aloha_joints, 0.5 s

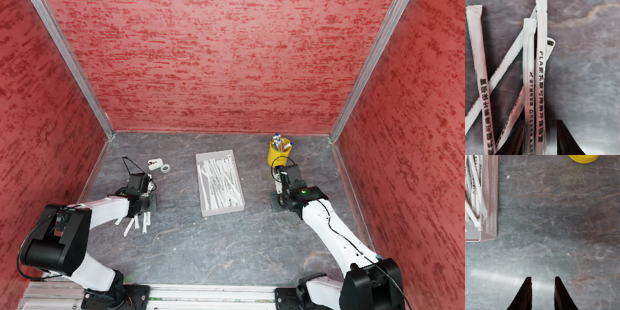R joints 16 72 52 -42 1 4, 293 -224 135, 47 10 -88, 21 -98 0, 20. L joints -8 91 38 -10 -9 -17, 331 281 18, 48 9 -88, 18 -98 0, 31. Camera -121 -55 894, 63 0 -78, 1 -100 1
[-0.138, 1.583, 0.669, -0.167, -0.150, -0.299, 0.34, 0.282, 1.257, 0.910, -0.727, 0.022, 0.071, 0.23]

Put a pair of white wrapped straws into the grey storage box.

[-0.143, 1.606, 0.631, -0.116, -0.152, -0.303, 0.34, 0.282, 1.257, 0.910, -0.727, 0.022, 0.071, 0.24]
